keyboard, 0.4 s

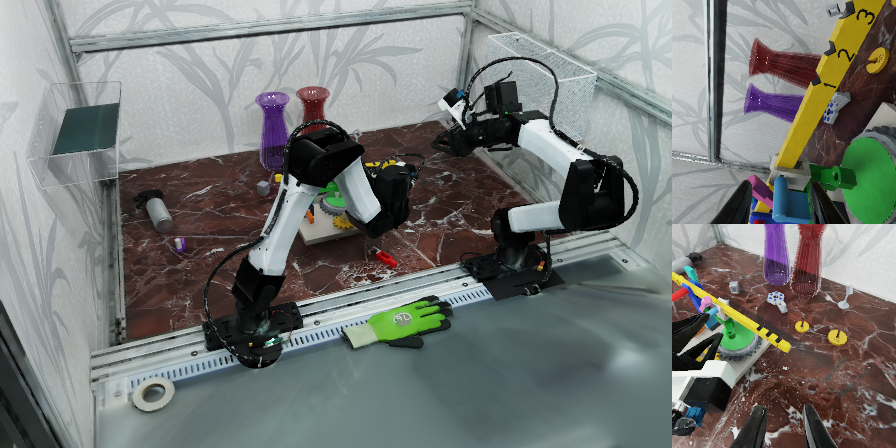R 249 641 1193, -73 46 51, 58 0 82, 25. L 58 723 1175, -43 2 90, 22 97 9, 39. Camera 861, 0 60 80, 100 0 0

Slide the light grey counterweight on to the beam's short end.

L> a1 r40 w34 i3 e1 l11 z11
